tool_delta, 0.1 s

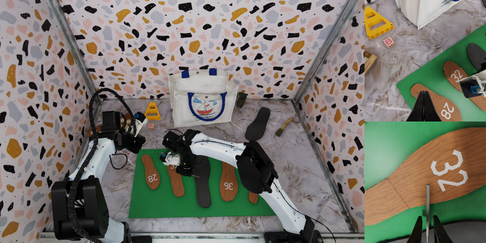R 15 855 421, 0 100 0, 30 0 95, 15. L -166 724 497, 43 74 51, 83 -11 -55, 0. Camera 883, 0 77 64, 100 1 0

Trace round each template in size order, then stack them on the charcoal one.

R503501506499501500497
